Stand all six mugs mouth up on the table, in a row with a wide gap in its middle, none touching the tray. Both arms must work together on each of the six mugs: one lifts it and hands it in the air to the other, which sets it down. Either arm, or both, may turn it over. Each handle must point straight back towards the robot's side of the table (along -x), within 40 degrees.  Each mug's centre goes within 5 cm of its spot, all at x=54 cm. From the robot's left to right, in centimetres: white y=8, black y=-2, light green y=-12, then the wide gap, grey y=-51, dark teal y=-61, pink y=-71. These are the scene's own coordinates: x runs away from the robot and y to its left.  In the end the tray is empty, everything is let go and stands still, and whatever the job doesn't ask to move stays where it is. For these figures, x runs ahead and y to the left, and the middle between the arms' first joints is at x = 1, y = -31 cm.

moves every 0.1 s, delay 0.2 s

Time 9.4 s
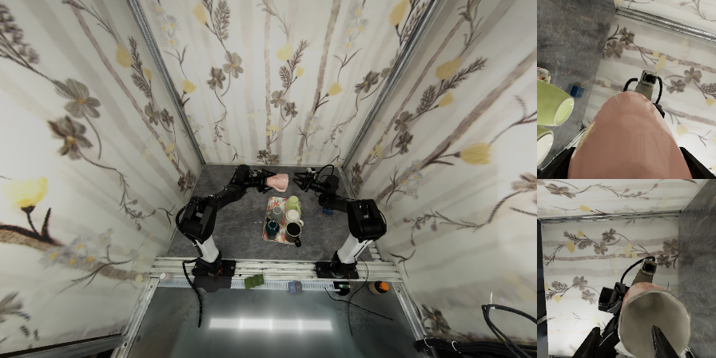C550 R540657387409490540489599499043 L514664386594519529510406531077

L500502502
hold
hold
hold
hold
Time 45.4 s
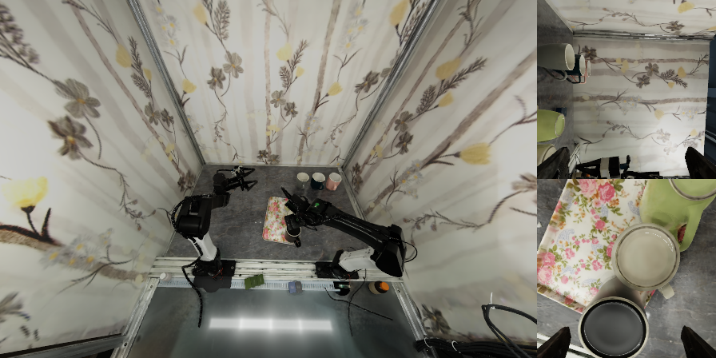C550 R540688333488595529594501535092 L487657388592491538490401501091

R502508495
R500502499
R499497501502502502500
R499497501
R500497500
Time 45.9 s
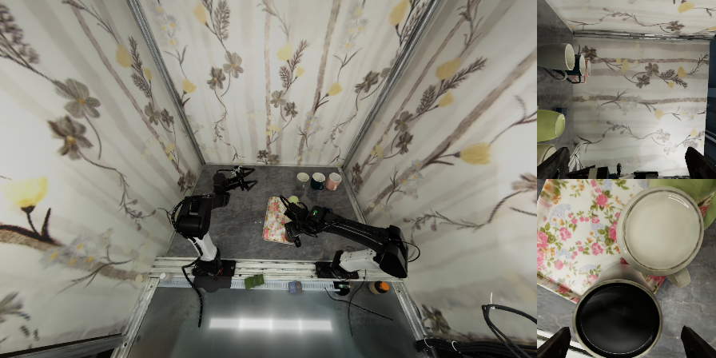C550 R540694328489596527593500537092 L487657388592491538490401501091

R500497500
R500497500
R500498501
hold
hold
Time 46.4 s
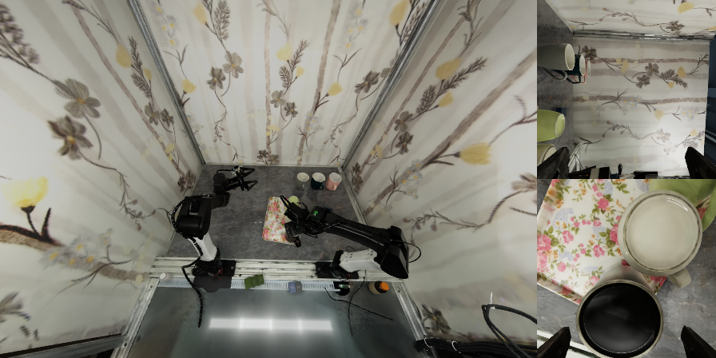C550 R540693328488595528593501536092 L487657388592491538490401501091

hold
R497501500
R493502501
R489506504501499502500
R486509507502500504500
R488518507502500504500
R491527505
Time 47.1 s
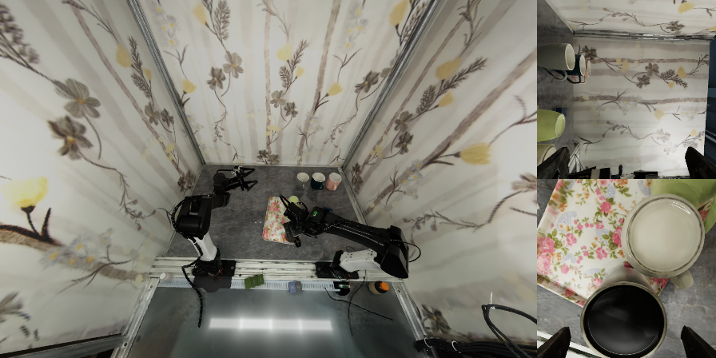C550 R538693328487595529593502536092 L487657388592491538490401502091

R496532502499500500500
R498532500499500499500
R501527499498500498500
R502523498498499497500
R500515499
